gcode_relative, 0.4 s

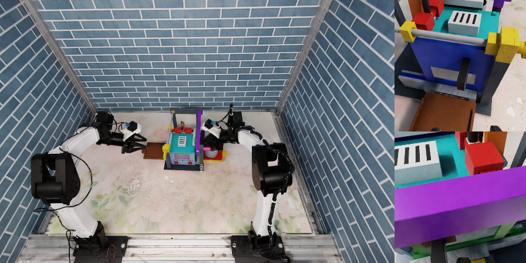R 428 -112 126, 20 85 -49, 97 -24 -2, 0. L 383 169 170, 15 -86 -48, -98 -17 1, 40. Camera -120 -86 875, 63 1 -78, 0 -100 -2

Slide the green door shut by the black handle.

T1 G91 G1 X-10.3 Y0.9 Z0.1 A-0.2 B-0.1 C0.0 S0.0
T2 G91 G1 X0.0 Y0.0 Z0.0 A0.0 B0.0 C0.0 S41.3
